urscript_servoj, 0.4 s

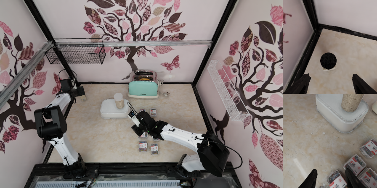R joints 50 79 46 -14 0 0, 241 -17 138, 45 53 -72, 77 -64 0, 50. L joints 15 113 84 -13 0 0, 527 441 158, 73 19 -66, 25 -97 0, 71. Camera -129 -60 899, 64 0 -77, -1 -100 -1
servoj([0.8703, 1.3703, 0.8077, -0.2397, 0.0038, -0.0054]) # right
rq_move(119) # right
servoj([0.2676, 1.9666, 1.4672, -0.2297, 0.0063, -0.0084]) # left
rq_move(61) # left

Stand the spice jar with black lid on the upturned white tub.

rq_move(117) # right
servoj([0.2710, 1.9664, 1.4698, -0.2269, -0.0052, -0.0086]) # left
rq_move(63) # left
